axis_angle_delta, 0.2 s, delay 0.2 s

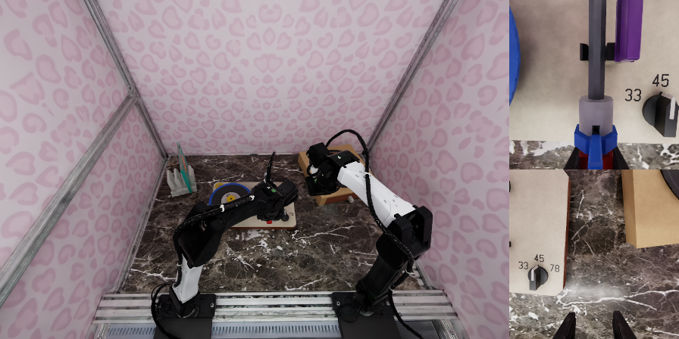R 352 -172 192, 24 2 -97, 9 -100 0, 29. L 307 6 100, 31 1 -95, 0 -100 -1, 22. Camera -115 61 888, 65 0 -76, -1 -100 -1

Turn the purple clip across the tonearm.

right position: 0.0 0.0 0.0; rotation: -0.64 0.76 0.08 0.1; gripper: 2.9
left position: 0.0 -0.2 0.1; rotation: -0.02 -0.91 -0.41 0.3; gripper: 3.9
